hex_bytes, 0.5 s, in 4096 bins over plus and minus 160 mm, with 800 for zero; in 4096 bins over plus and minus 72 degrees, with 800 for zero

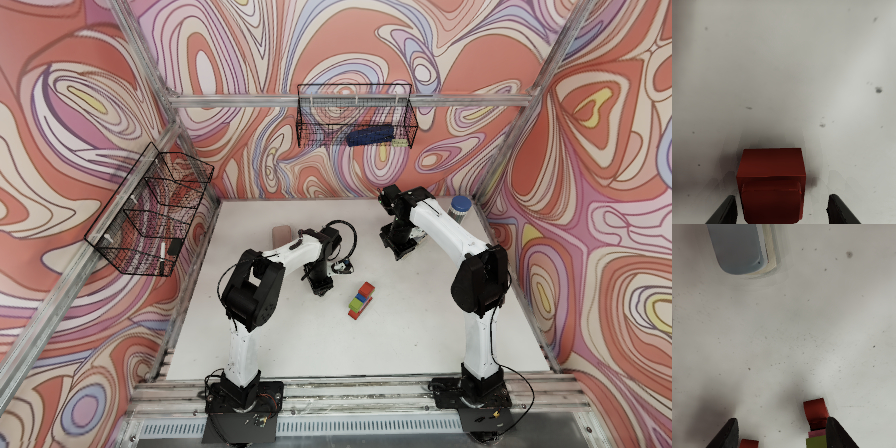R 180 740 497, -4 100 5, 50 6 -86, 52. L -63 851 429, -4 100 -3, 41 -2 -91, 53. Camera 876, 0 77 64, 100 0 0

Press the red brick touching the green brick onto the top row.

8008008008008008007108027FD8477F4810800705
